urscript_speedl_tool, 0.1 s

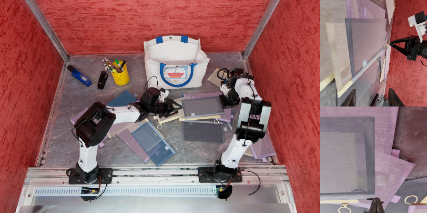R 342 926 480, 0 100 0, 99 0 15, 0. L 83 894 453, 89 44 15, 43 -90 7, 40. Camera 982, -1 88 47, 100 1 0

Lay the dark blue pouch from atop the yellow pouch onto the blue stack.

speedl(in_tool([0.000, 0.000, 0.000, 0.00, 0.00, 0.00]), a=5) # right
rq_move(255) # right
speedl(in_tool([0.002, 0.003, -0.001, 0.00, 0.00, 0.00]), a=5) # left
rq_move(148) # left
